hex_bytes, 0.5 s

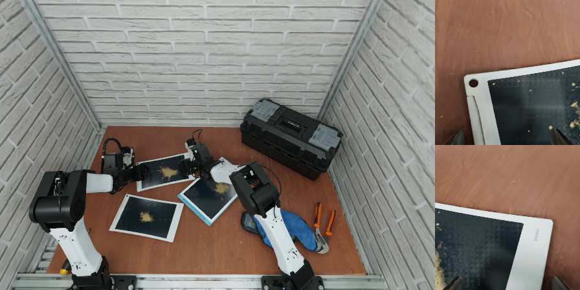R -133 868 617, -56 60 57, 81 26 52, 70. L -341 867 570, 20 71 68, 96 -27 0, 71. Camera 891, 0 77 64, 100 -1 0

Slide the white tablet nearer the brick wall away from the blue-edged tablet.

80168F80F8C38447B33F57F99918036F380B85D3E6
